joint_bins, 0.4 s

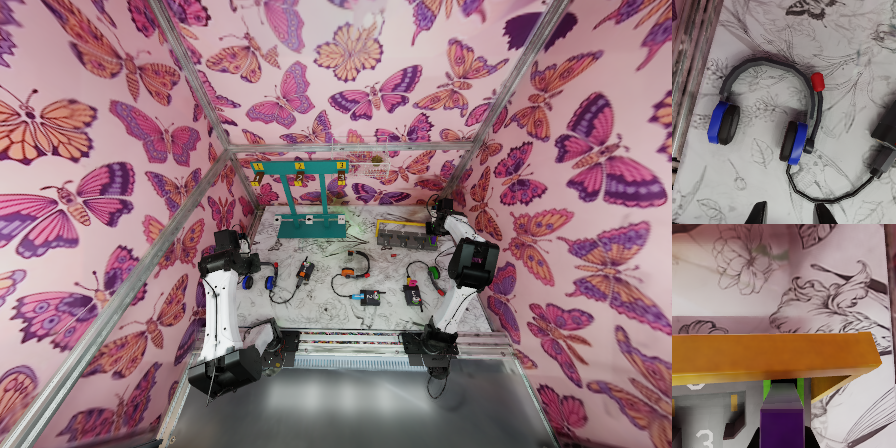R joints -12 117 94 -44 9 -10, 469 -433 91, 36 -23 -90, -12 -97 20, 17. L joints 20 61 68 -73 1 4, 217 378 216, 41 11 -91, 27 -96 0, 23. Camera -107 35 872, 63 3 -78, 2 -100 -2

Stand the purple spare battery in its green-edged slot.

128 128 127 128 128 128 6 128 128 128 128 128 128 67
